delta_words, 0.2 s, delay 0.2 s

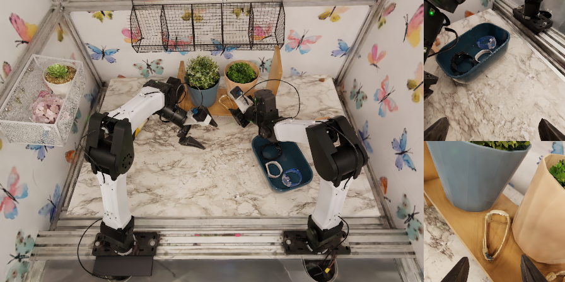R 78 743 649, -51 43 74, 72 -26 64, 49. L -31 701 487, 80 52 -29, -42 14 -90, 87. Camera 883, -2 83 55, 100 2 0

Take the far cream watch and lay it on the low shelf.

R right 25 up 35 near 28 tipnear 1 open 1 L down 1 tipaway 0 open 1
